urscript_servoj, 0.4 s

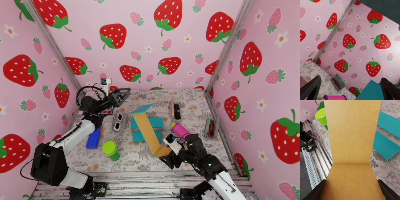R joints 30 45 40 -40 -31 -10, 162 -114 198, 28 76 -59, 83 -50 -25, 80. L joints -13 87 62 51 50 -56, 381 92 416, 41 -87 28, -80 -19 57, 96. Camera -77 -64 900, 64 6 -76, 7 -100 -2
servoj([0.5183, 0.7838, 0.6977, -0.7009, -0.5460, -0.1781]) # right
rq_move(43) # right
servoj([-0.2211, 1.5267, 1.0896, 0.8867, 0.8729, -0.9733]) # left
rq_move(2) # left

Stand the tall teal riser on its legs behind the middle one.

servoj([0.4060, 0.8223, 0.5477, 0.1410, -0.8467, 0.3781]) # right
rq_move(154) # right
servoj([-0.3908, 1.5671, 0.9120, 1.3844, 0.8470, -1.2013]) # left
rq_move(1) # left
